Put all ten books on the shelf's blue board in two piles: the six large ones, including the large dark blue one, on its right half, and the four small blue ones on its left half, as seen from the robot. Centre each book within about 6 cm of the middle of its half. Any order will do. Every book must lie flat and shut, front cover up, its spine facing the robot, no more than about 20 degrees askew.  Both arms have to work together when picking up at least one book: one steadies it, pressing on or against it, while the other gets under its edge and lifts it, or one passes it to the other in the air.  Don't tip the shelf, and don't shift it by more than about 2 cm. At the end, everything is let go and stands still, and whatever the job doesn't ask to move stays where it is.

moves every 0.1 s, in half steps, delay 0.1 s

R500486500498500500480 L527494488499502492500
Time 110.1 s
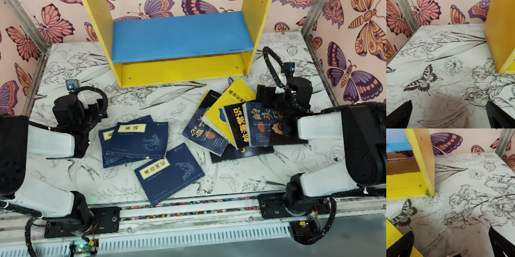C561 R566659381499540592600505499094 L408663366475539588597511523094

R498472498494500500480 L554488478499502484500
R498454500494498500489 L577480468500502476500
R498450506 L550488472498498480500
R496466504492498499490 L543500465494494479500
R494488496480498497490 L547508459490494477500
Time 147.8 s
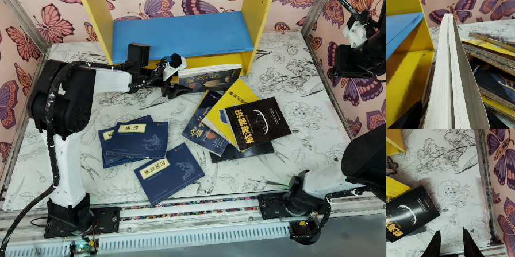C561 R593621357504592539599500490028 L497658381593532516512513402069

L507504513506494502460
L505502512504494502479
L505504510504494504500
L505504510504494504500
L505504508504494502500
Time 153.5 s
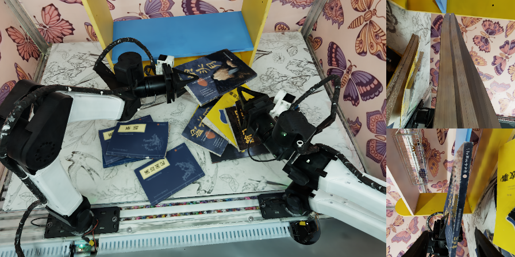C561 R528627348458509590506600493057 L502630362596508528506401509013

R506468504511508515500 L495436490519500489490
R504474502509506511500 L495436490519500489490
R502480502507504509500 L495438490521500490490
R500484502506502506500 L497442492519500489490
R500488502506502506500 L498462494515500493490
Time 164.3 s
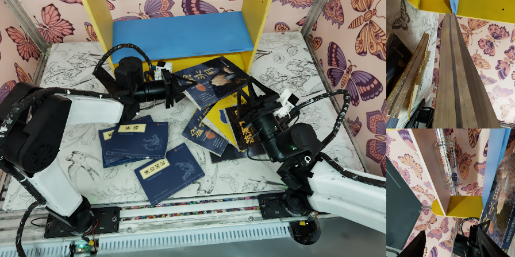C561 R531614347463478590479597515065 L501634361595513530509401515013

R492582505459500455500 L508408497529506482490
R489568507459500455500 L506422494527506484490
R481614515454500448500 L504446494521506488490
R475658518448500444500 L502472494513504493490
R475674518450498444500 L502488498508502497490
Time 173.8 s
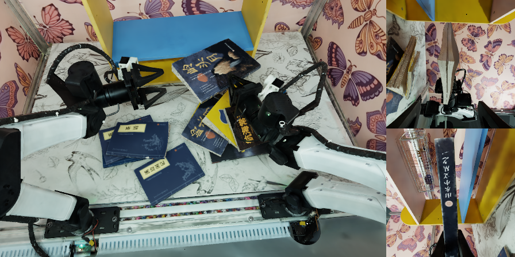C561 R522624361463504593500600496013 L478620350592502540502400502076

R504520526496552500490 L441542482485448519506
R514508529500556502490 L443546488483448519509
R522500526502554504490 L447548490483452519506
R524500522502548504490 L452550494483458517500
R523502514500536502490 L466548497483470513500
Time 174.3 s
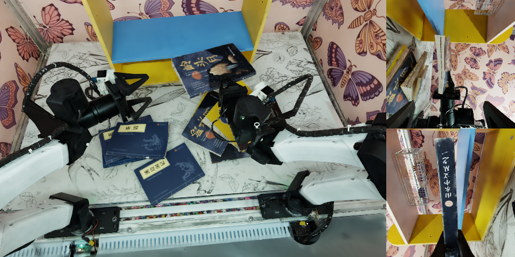C561 R521628365486506599500600494013 L469622346577510563508401506087

R517508509498530500490 L470546496485474513507
R512512507496524498490 L474540496487478511507
R506518506494522496490 L475534490489480511500
R504522506494522496490 L475532490491480511500
R504524506494522496490 L477532490491480511500
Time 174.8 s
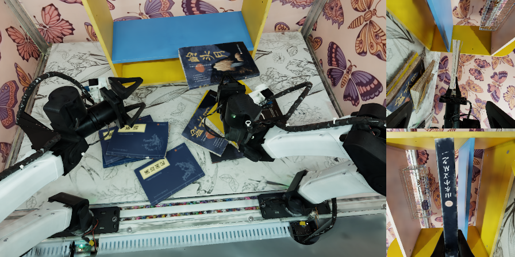C561 R523627366498505600497600495013 L465624346569515571510401511093

R504524506494522494490 L477534490489480511500
R506522504494516494490 L481532493491484509500
R506518500494512494490 L482530495491488507500
R504518498494508494490 L488530497491492507500
R502518498495506492490 L490528497494494506500
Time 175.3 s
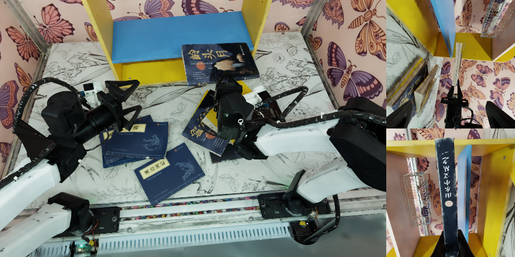C561 R523628367506505600495600496013 L463626345563519575512402514093

R500518498495506492490 L492524497496496506500
R500518500495504492490 L494522496496496504500
R500516500495502492490 L496514496
R502514500494502494490 L498508498
R502510500496500496490
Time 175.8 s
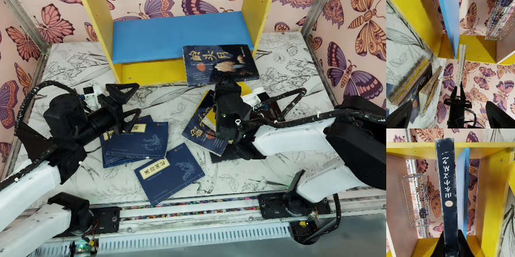C561 R523629367509506599498600494013 L462628344561521576513402517093

R500506500
hold
hold
hold
hold
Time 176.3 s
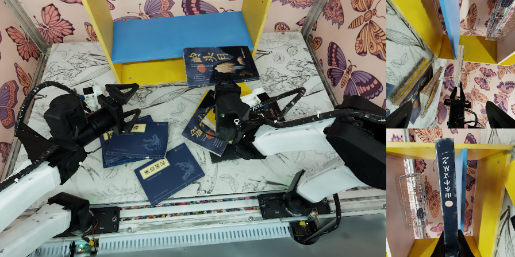C561 R523630367509507599499600493013 L462629344561521576513402517093

hold
R496500530
R490502559498500500490
R489500567
R486500575
R484500575
R485502569498496500490
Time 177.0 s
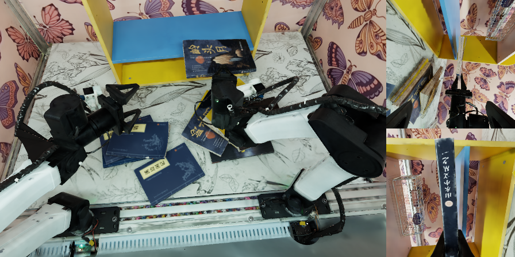C561 R522631378511508599499600492013 L462629344561522576514402517093

R488500573
R490498577
R492498574
R496500578
R498498580
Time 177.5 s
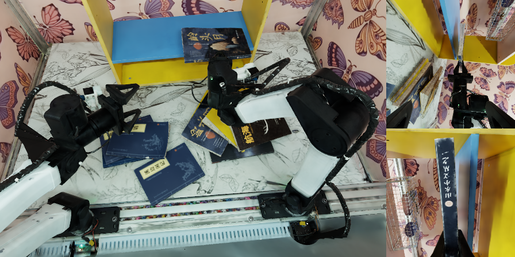C561 R521632394512510599498600490013 L462629344561522576514402517093

R498494576
R500496578
R500500578
R497500568
R498516552498496498490
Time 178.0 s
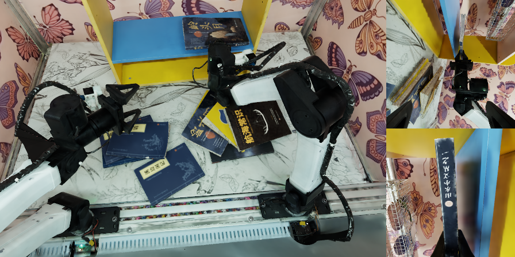C561 R521633411512510599498599490013 L462629344561522576514402517093

R495524538496496500490
R494524530496496500490
R499512520496496502514
R501510512494496502512
R502504506486496501526
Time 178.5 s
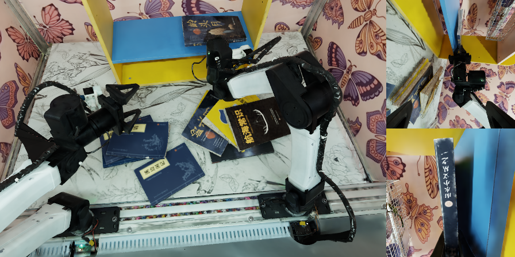C561 R520635415511512599497599488019 L462629344561522576514402517093

R502498502478498498516
R506502504470498498515
R510510507466498495507
R510508505472496496500
R512510495462498497500
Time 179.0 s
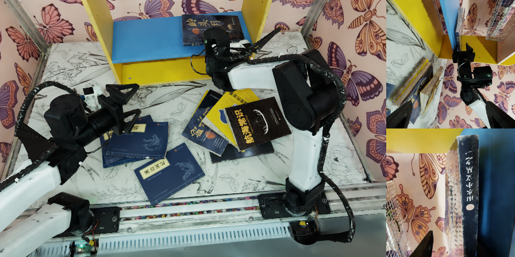C561 R519634418510521597496598479046 L462629344561522576514402517093

R511508485454498501500
R512506477450498500500
R513506467452498500500
R515508467464500499500
R516508473476500500500
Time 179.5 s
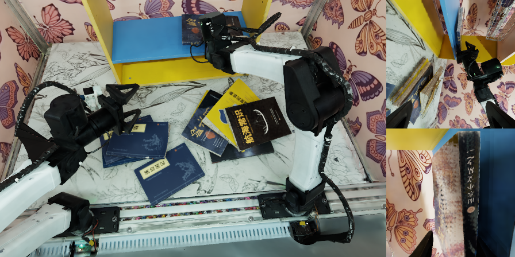C561 R518636417509543590495590457046 L462629344561522576514402517093

R516502479486500499500
R515502483490500499500
R515500485492500497500
R515500487492500497500
R513500489494500498500
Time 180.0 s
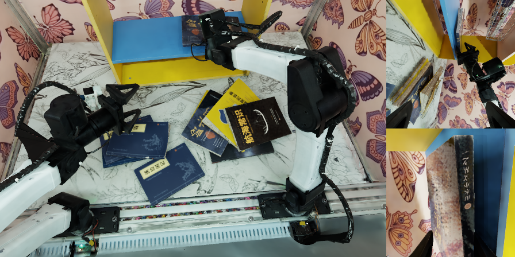C561 R519636415508549587495587451046 L462629344561522576514402517093

R511500493
R506500496
hold
hold
hold
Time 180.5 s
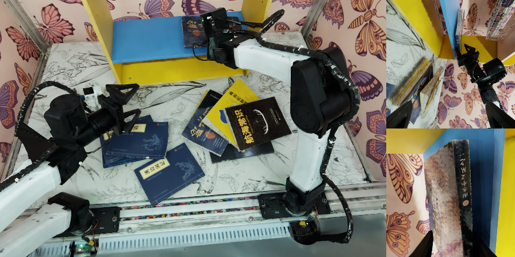C561 R520636414509551585496586449046 L462629344561522576514402517093

R499500480
R499500460506500500500
R496504448506500498500
R490506445508502499500
R487522459508502499500
R490538473506502500500
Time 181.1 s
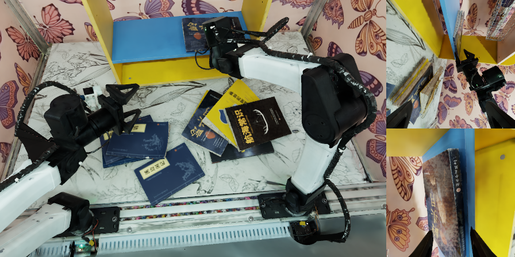C561 R521637406508550586496587450046 L462629344561522576514402517093

R493532465506504500500
R492516451506504500500
R493492431506502500500
R502472424506500500500
R511472429506502498500
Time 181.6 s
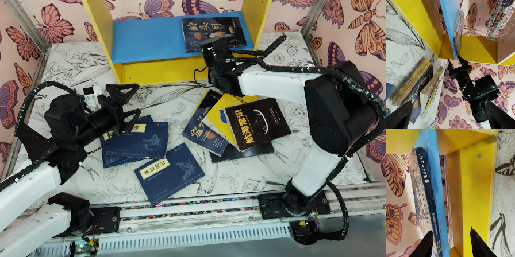C561 R520641395507550586497587450046 L462629344561522576514402517093

R533482436497494488500
R547496441490486477500
R564504453480476466500
R567506461477468462500
R569510469473462458495
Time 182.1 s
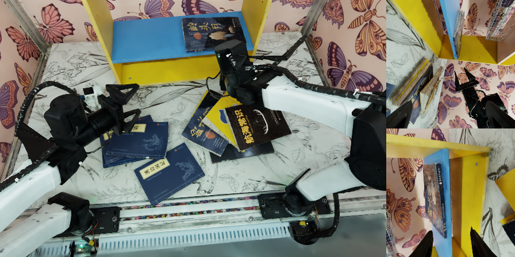C561 R529632383504548587504587451046 L462629344561522576514402517093

R563520465469456456495
R549526466469456458500 L527506492500498502500
R541528465471456462500 L553512482500494502500
R532528468473458464500 L572520477498492502500
R530522472474460468500 L565522483498482500500
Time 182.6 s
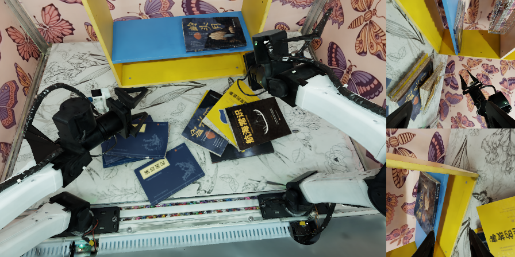C561 R544630378499559581532577445042 L472631339564523573516403516093

R530514474476462470500 L557516492500476498500
R530504478478462472500 L552512496502472498500
R532492480480462472495 L552508498502472496500
R532488480482462475495 L552502498502472494500
R532492480482462475500 L556492500505472492500
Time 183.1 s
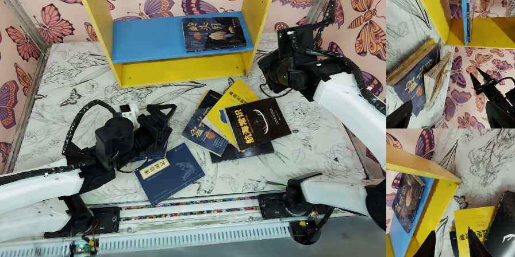C561 R553630374497568574551564443039 L487639334560528575521404520093

R532494478482462475500 L562482503507472490500
R532494478480462474500 L568478503507474488500
R532492480482462477500 L568482499505474488500
R534492480482462477500 L566488497505474490500
R534496478480462476500 L569492495503476492500
